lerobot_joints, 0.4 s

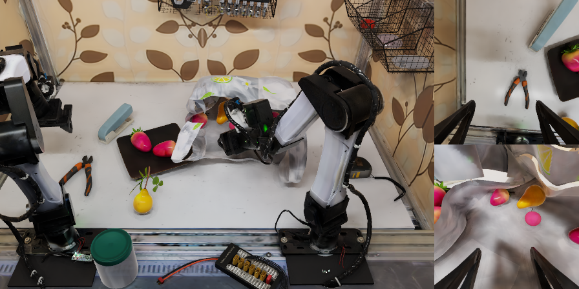R joints 31 91 28 30 0 -1, 332 -101 58, 71 44 -55, 53 -85 0, 74. L joints 20 72 60 -60 6 16, 252 381 151, 32 2 -95, 7 -100 0, 92. Camera -521 -55 756, 76 0 -65, 0 -100 0
{"right_j1.pos": 30.6, "right_j2.pos": 91.1, "right_j3.pos": 27.8, "right_j4.pos": 29.5, "right_j5.pos": -0.5, "right_j6.pos": -0.8, "right_grip.pos": 81, "left_j1.pos": 20.4, "left_j2.pos": 71.8, "left_j3.pos": 60.1, "left_j4.pos": -60.4, "left_j5.pos": 5.7, "left_j6.pos": 15.6, "left_grip.pos": 100}

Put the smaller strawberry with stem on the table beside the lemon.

{"right_j1.pos": 20.1, "right_j2.pos": 108.7, "right_j3.pos": 48.8, "right_j4.pos": 23.1, "right_j5.pos": -28.4, "right_j6.pos": -18.8, "right_grip.pos": 81, "left_j1.pos": 20.4, "left_j2.pos": 71.8, "left_j3.pos": 60.1, "left_j4.pos": -60.4, "left_j5.pos": 5.7, "left_j6.pos": 15.6, "left_grip.pos": 100}
